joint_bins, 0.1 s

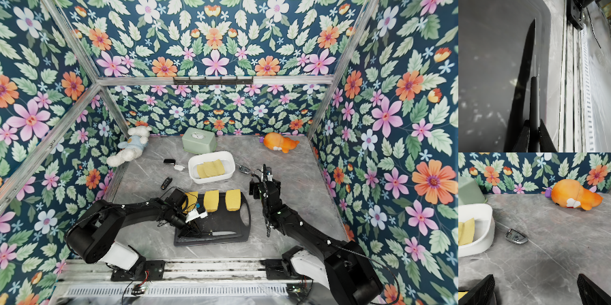R joints 28 63 25 11 24 12, 328 -212 141, 90 2 -43, 2 -100 -1, 86. L joints -32 89 33 -24 53 29, 125 69 36, -35 -73 -59, -78 -13 61, 9. Camera -112 -63 889, 63 0 -78, -1 -100 -1

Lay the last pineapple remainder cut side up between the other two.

128 128 128 128 128 128 238 128 130 129 128 129 130 1
